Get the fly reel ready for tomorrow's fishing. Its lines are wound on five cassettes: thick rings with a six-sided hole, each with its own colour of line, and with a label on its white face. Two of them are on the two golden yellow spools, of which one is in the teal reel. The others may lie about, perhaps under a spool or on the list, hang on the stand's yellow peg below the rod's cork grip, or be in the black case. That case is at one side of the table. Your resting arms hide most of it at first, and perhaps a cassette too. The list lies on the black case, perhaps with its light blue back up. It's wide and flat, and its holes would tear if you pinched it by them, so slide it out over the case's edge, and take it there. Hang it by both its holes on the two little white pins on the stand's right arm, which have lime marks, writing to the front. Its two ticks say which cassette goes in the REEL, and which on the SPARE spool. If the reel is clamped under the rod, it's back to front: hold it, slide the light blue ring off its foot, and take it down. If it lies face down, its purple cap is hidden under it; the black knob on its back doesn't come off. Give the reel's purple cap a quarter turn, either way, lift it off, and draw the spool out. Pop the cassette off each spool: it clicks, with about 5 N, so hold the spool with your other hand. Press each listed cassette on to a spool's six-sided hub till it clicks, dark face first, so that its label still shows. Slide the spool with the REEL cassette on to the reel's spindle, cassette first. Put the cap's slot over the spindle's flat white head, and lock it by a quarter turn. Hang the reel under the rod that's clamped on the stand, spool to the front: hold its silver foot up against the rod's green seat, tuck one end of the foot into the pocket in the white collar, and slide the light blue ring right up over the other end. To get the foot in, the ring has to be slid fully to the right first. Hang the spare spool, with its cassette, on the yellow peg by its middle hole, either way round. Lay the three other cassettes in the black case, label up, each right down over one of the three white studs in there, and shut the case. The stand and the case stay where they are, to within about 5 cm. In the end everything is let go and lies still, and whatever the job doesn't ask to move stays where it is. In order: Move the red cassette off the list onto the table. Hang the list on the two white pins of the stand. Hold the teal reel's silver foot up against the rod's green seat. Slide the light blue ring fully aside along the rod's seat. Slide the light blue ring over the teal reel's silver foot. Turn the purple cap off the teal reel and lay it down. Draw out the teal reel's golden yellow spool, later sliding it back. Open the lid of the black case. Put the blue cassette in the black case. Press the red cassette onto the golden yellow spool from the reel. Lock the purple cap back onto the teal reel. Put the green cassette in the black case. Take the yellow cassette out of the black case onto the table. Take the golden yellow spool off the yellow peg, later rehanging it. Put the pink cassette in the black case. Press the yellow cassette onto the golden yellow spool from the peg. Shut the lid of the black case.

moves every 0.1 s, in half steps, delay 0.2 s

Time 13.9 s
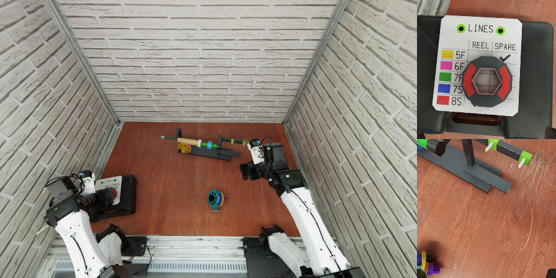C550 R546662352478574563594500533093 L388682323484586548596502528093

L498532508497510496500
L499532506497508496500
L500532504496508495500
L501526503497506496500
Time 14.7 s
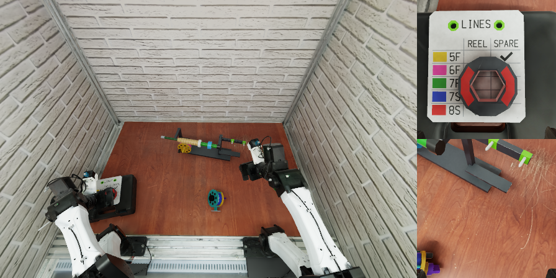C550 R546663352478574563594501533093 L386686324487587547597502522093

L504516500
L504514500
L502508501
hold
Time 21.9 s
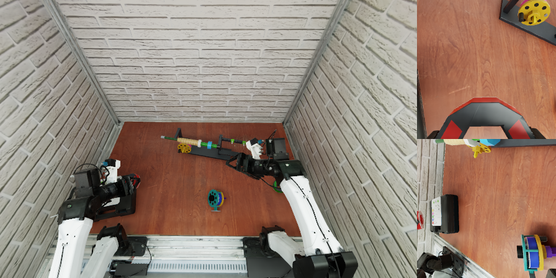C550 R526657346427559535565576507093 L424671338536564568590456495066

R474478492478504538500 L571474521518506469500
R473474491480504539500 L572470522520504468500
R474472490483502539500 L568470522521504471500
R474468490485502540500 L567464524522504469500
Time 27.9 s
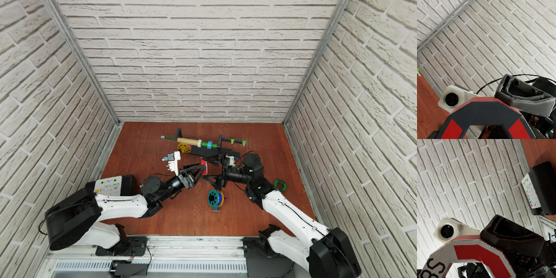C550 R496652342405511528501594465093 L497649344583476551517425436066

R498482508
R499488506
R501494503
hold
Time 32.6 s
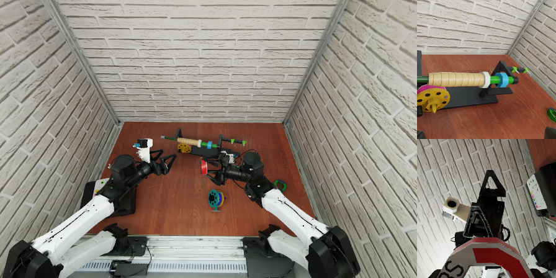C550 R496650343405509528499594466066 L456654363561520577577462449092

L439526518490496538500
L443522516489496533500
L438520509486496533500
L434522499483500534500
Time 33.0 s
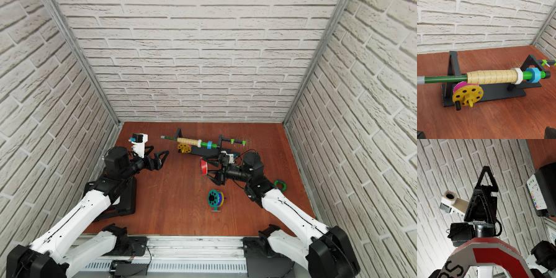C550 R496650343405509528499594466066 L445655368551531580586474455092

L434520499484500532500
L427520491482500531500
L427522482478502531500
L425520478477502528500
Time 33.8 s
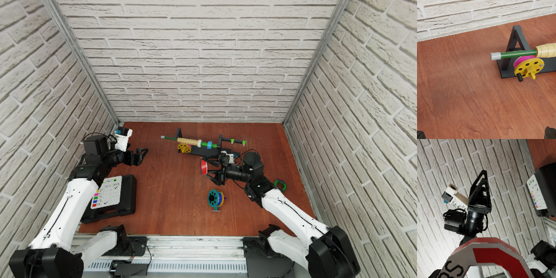C550 R496650343405509528499594466066 L420656369532555577593496465092

L437504444473506515500
L447504440475508511500
L469506448478508506500
L482506451480510503500
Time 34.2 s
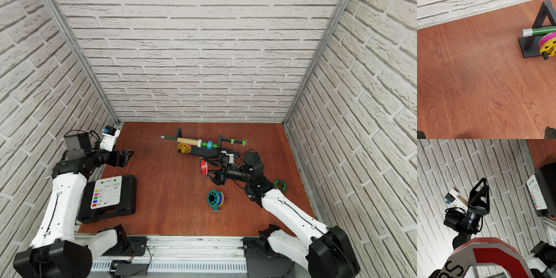C550 R496650343405509528499594466066 L406654365523564573595503468092

L488504452482508499500
L486498455485506498500
L490496460489506496500
L496498466491506495500
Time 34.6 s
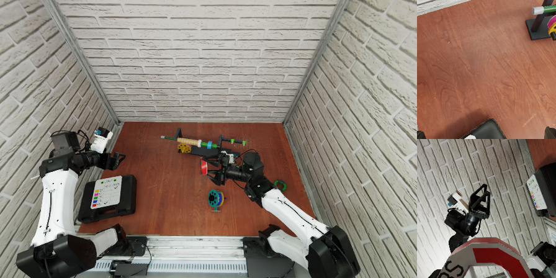C550 R496650343405509528499594466066 L400654360521570568594504467092

L499500469491506495500
L502498471491504495500
L500496475492504493500
L500496475492504493500
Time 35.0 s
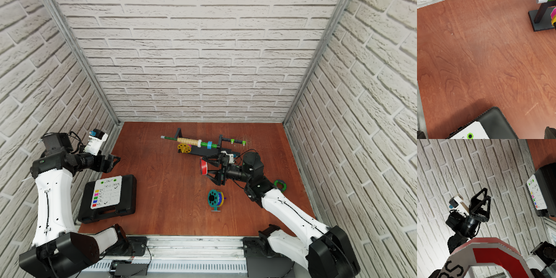C550 R496650343405509528499594466066 L397653356520572566594504466092

L501496478494502494500
L509498480495504493500
L512498484497504494500
L512498486497502494500
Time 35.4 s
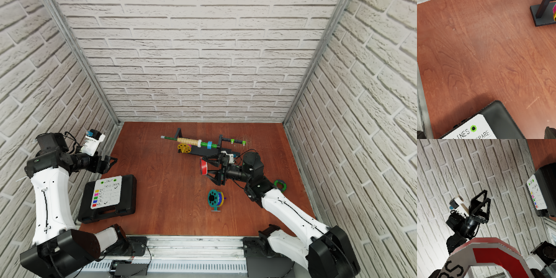C550 R496650343405509528499594466066 L395652355520574564594504466092

L511498488498502492500
L511498488498502492500
L511498488498502492500
L511498492498502495500
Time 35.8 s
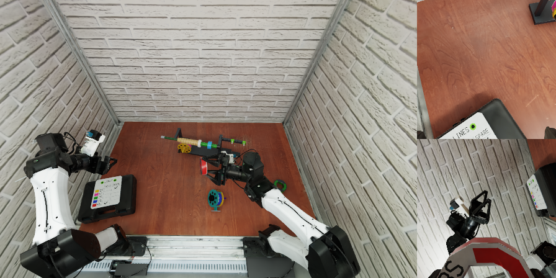C550 R496650343405509528499594466066 L396653354521574564594504465092

L508498493
L505498496
L504496497
L500496500
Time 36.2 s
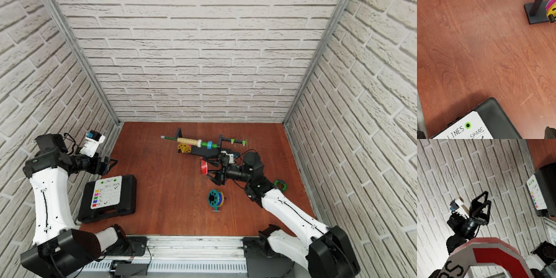C550 R496650343405509528499594466066 L397653353523574563593501464092

hold
hold
hold
R496520500501502487500
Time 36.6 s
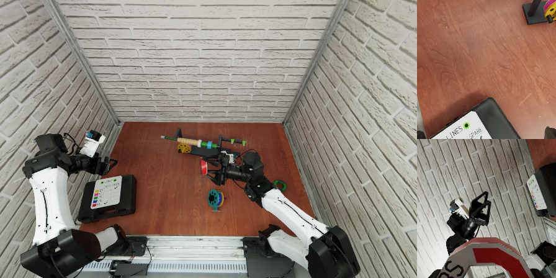C550 R496650343405509528499594466066 L397652353524574563593501464092

R489540499501506473500
R477558492503506458500
R467560489508506449500
R465554489512506447500
R465556492513508445500
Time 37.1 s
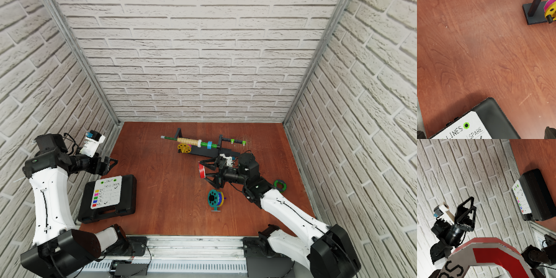C550 R492658341407523529513593466066 L397652353524574563593501464092

R470558492512508442500
R470558492512508442500
R472556493512508442500
R473556491512508442500
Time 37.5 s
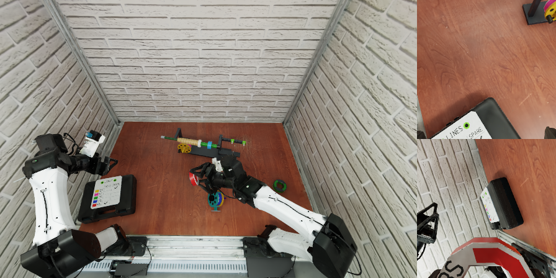C550 R484667337416545530537588471066 L397652353523574563593501464092

R474556492512510442500
R475554491511508444500
R478554490511508444500
R478554490512508442500
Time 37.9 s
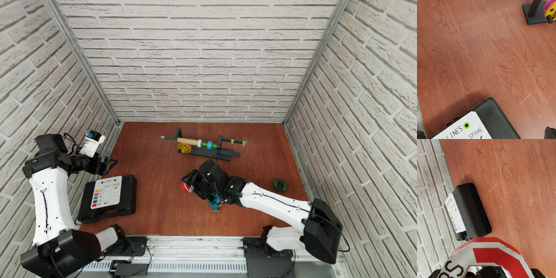C550 R477676333431565532560576475066 L397652353523574563593501464092

R479554488512508442500
R482552487513508441500
R486552488513508441500
R489552487513508441500
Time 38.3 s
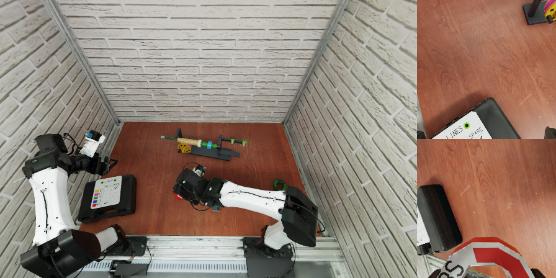C550 R470685330450579534578559479066 L397652353523574563593501464092

R492554486511510440500
R497554485512510438500
R498552483511510435500
R503550483511508435500
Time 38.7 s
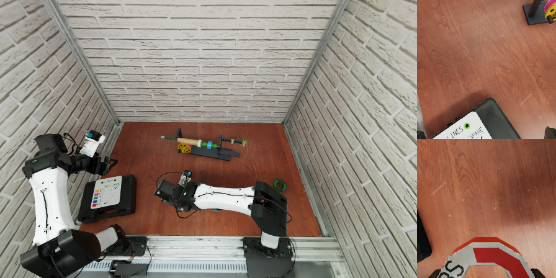C550 R462694327471588538591538482066 L397652353523574563593501464092

R500552484513508436500
R502552485514506439500
R515536490511506451500
R524532495509504464500
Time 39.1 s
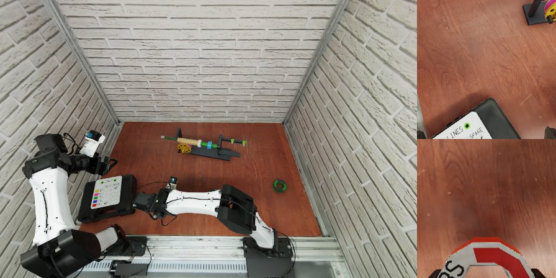C550 R454703323492591542597516483066 L397652353523574563593501464092

R530526501509506473500
R519526504507504479500
R514520503508504482500
R518522501507502483500
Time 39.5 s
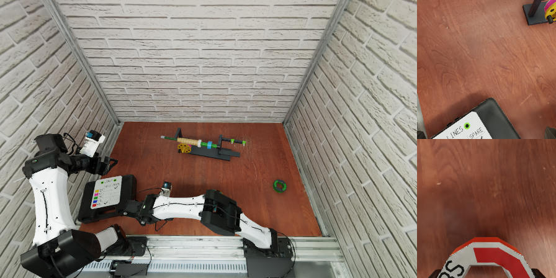C550 R452709322501590543598508482066 L397652353523574563593501464092

R520518502508502486500
R520516502507502488500
R520520502507502488500
R522522501505502487500
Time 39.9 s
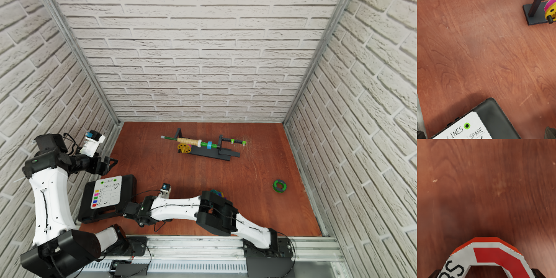C550 R451712322501590544598507482066 L397652353523574563593501464092

R530526501504502484500
R533528498505502482500
R535530499504502481500
R535526499505502482500
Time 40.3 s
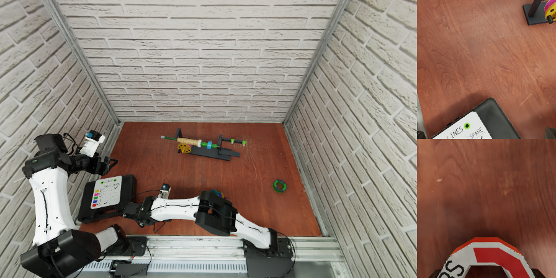C550 R450714322501590544598508482066 L397652353523574563593501464092

R532520500505502482500
R532514500505502482500
R530510501504502484500
R530508501504502484500
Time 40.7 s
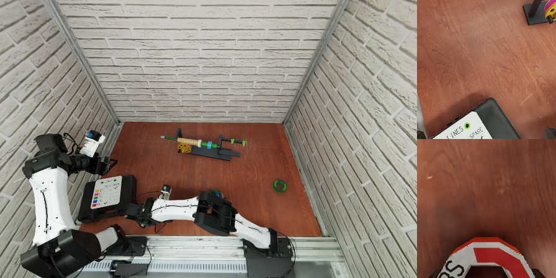C550 R451716322502590544598507482066 L397652353523574563593501464092

R530508501504502484500
R528508500504502484500
R523506499502502488500
R515502497502502492500
R510502499
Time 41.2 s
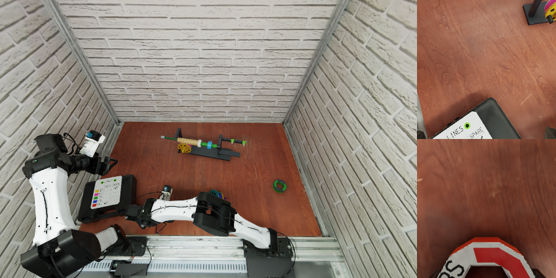C550 R453717322506589546598503482066 L397652353523574563593501464092

hold
hold
hold
hold
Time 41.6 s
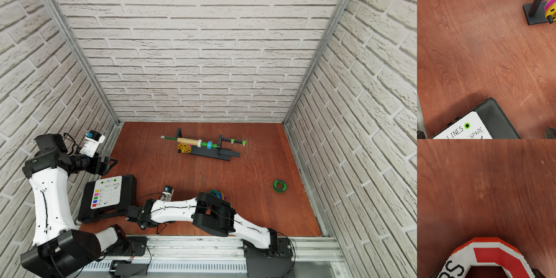C550 R455717322509588546598500481066 L397652353523574563593501464092

hold
R498500499499498502528 L493512492493508508494
R497500498499498502528 L487524483487516515494
R498500499500498500518 L473538475479526525488
L464554470471532527488
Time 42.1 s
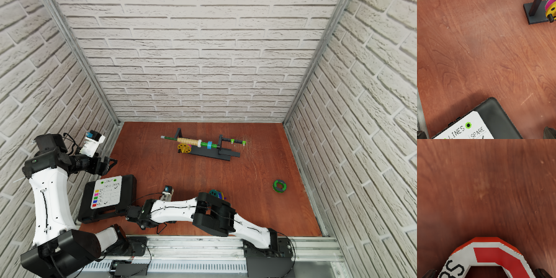C550 R455717322509588546598500481092 L396652353522575563593504462087

R498488499 L459562467467534530488
R498474499 L460562466464536530488
R495450502496494507500 L461558464465536533488
R491426504494490515500 L458556465465536533491
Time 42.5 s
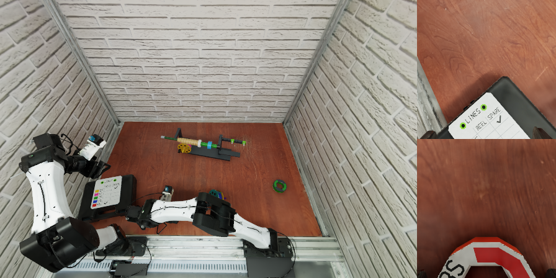C550 R455717322509588546598500481092 L389659350518585550585512449069

R487418511490484531500 L456556464463536532500
R486414517484478544500 L454556463463536532500
R484426521482474552500 L454556463463534532500
R474440526482472556500 L453556462464534530500
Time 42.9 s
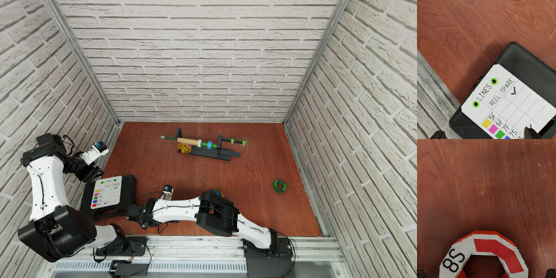C550 R457711321501590543599504488092 L382666347509593535573518434061

R467452523481470558500 L453558462463534529500
R461454517481466558500 L453564462460534530500
R455448518481466563500 L454570463460534530500
R452440519484464565500 L455568461460534530500
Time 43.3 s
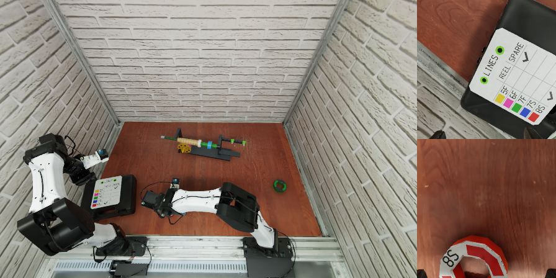C550 R460709325481593532598522496092 L374672344496597522558520421061

R451436521485464567500 L456566464460534530500
R448434519485464567500 L454564467460534530500
R446432518487462568500 L454564467462534531500
R445432520487462568500 L453564469462534531500
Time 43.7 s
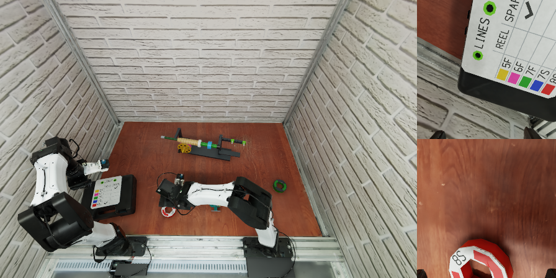C550 R459708329458589518591542502092 L366679340482598509542516411061

R445430520489462568500 L461572471466532527500
R444426521489462568500 L467578477468528523500
R443430520491462569500 L485584478473520512500
R445440520489462568500 L500584479478512502500
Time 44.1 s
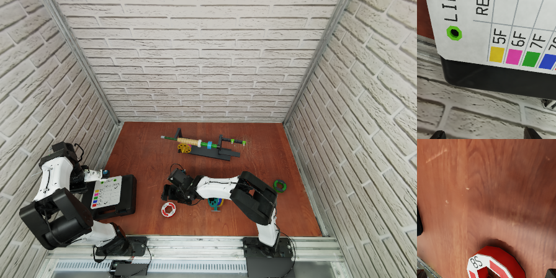C550 R456706333437578504578563507092 L360688336468595500527509404061

R448458519487460564500 L509560484485506498500
R451464518486460561500 L511540488489504496500
R449458522490460563500 L510524490490504497500
R441440527492460567500 L514522487489504496500
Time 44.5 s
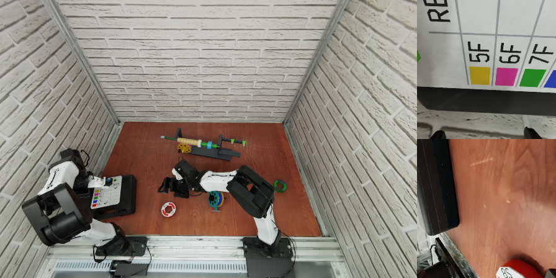C550 R451706337421561488560579507092 L358696335466594497524505403061

R436428533495462570500 L516522484489502496500
R439428535495464570500 L517524482487502495500
R448434531493466565500 L516522484488502493500
R461440524494468559500 L511514488491500495500
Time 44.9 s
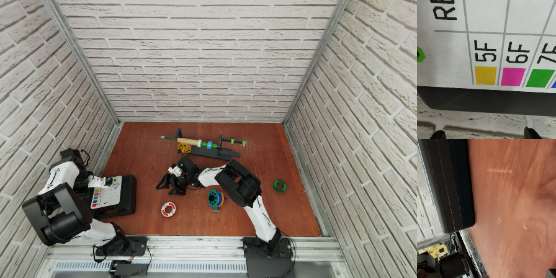C550 R443707342412540474540592505092 L359696335465594497523505403061

R470438520498470552500 L507506492
R481438513501476542500 L506502494
R488448509503480536500 L503502495
R491454508503482531500 L503500495
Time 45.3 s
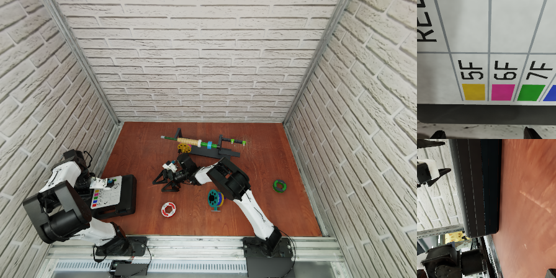C550 R438705346409520463521598502092 L360698334466594494522501402061

R489458515503482531500
R490462517504482530500
R493468517502482529500
R498472512502484524500
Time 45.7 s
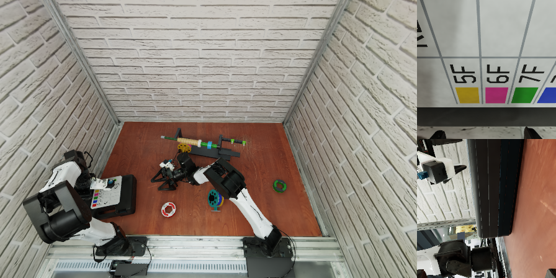C550 R435704347410510458511599499092 L360698334467594493522500402061

R503474506504488518500
R508478502504492514500
R509480500506492510500
R509480500508492511500
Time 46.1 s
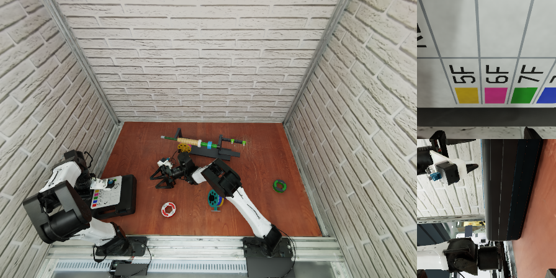C550 R433702348411503455505600497092 L360698334467594493522500402061

R508482502509494512500
R505482503508494509500
R504486505507498508500
R501488503506498506500
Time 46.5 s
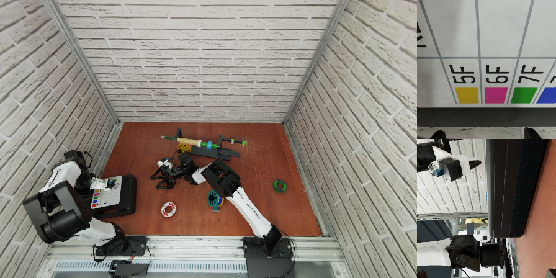C550 R434701348412501453502600498092 L360698334467594493522500403061

R500494500
hold
hold
hold
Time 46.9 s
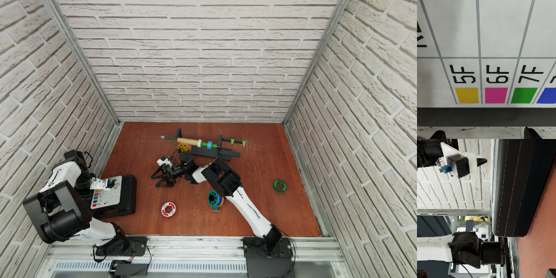C550 R434700348412500452500600501092 L360698334467594493522500403061

L498502503502502501500
L497506505
L497512505
L496516507503504502500
L496514507
L496512507
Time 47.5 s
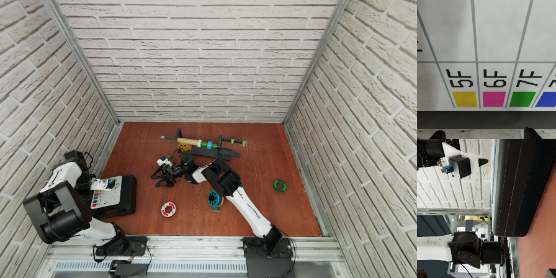C550 R434700348412500452499600501092 L360700333467594493522501403061

L496510511
L497510510
L498512508
L496514507
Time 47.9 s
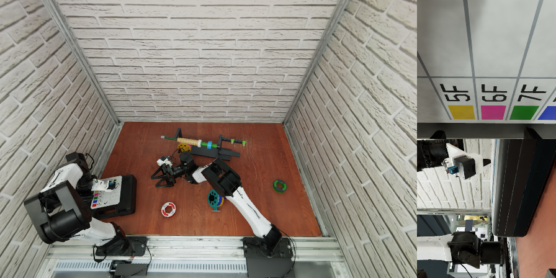C550 R434700348412500452499600501092 L360701333467594494522501403061

L497514505500504500500
L500500500500500500500
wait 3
L505500503
L512500502500498500500
L521504503
L529508505500496500500
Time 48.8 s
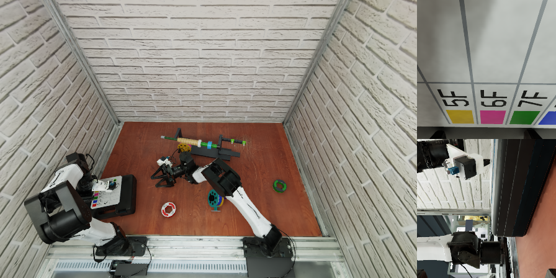C550 R434700348412500452500600501092 L361702333466594494523502403061

L535508504
L539510504
L542514503
L545512502498498495500
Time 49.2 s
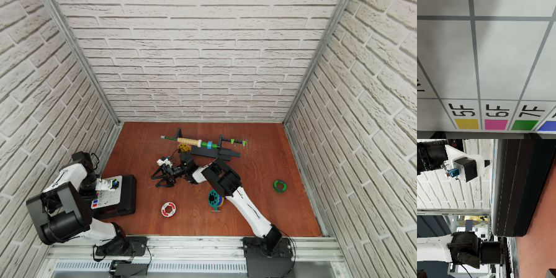C550 R434700348412500452500600501092 L364702335464593494523503403061

L547512501499496493500
L551512503499496490500
L552514502499496490500
L552514502497498489500
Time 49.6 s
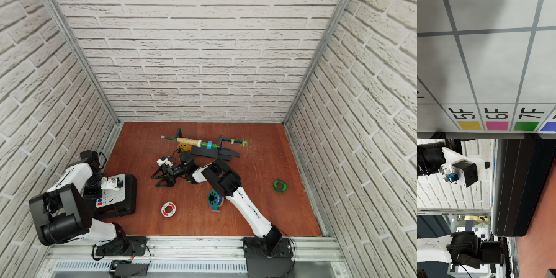C550 R434700348412500452500600501092 L369701336462592495523504403061

L553514500497498489500
L553514500497498489500
L553512500497498489500
L549512498497498489500
